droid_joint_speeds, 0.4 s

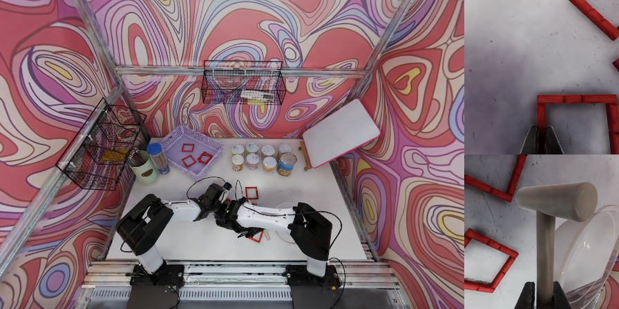R joints 66 109 75 -82 29 50, 176 -113 87, 29 -54 -79, 27 -75 61, 12. L joints -39 100 42 5 0 0, 303 55 14, 47 -38 -80, -63 -77 0, 7. Camera -101 17 896, 63 0 -78, 0 -100 1

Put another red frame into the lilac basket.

[0.00, 0.00, 0.00, 0.00, 0.00, 0.00, 1.00, 0.04, -0.27, 0.25, -0.52, 0.01, 0.06, 1.00]
